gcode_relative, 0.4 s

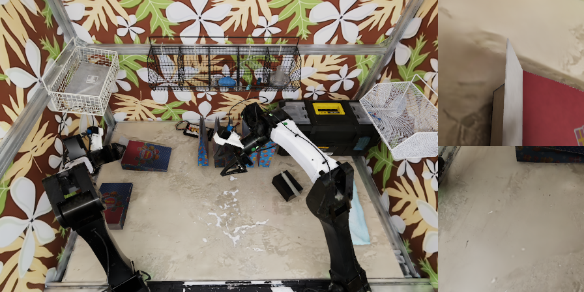R 338 53 224, -34 80 -49, 94 24 -24, 80. L 510 479 83, 77 -29 -56, -4 -91 41, 78. Camera -107 68 878, 62 -1 -78, -1 -100 0

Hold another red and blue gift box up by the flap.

T1 G91 G1 X0.0 Y0.0 Z0.0 A0.0 B0.0 C0.0 S79.7
T2 G91 G1 X4.1 Y-5.1 Z-6.6 A-0.4 B0.2 C0.3 S78.2
